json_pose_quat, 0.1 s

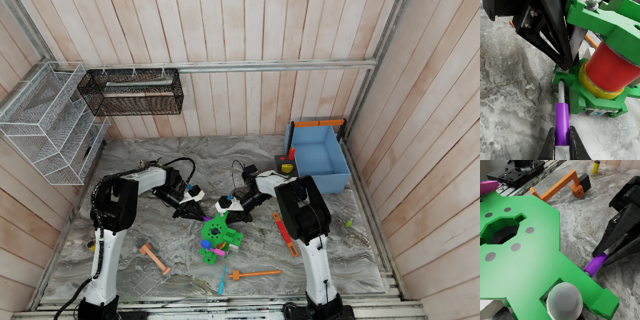R 296 -24 61, -36 79 -50, 91 42 -1, 12. L 329 58 38, -43 -80 -42, -90 34 27, 13. Camera -115 -96 903, 63 1 -78, -2 -100 -3
{"right": {"position": [0.296, -0.024, 0.061], "rotation": [0.422, -0.470, -0.728, -0.267], "gripper": 0.012}, "left": {"position": [0.329, 0.058, 0.038], "rotation": [0.501, 0.537, -0.648, 0.203], "gripper": 0.013}}

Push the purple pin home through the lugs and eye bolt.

{"right": {"gripper": 0.000}, "left": {"position": [0.326, 0.055, 0.036], "rotation": [0.505, 0.541, -0.642, 0.198], "gripper": 0.000}}
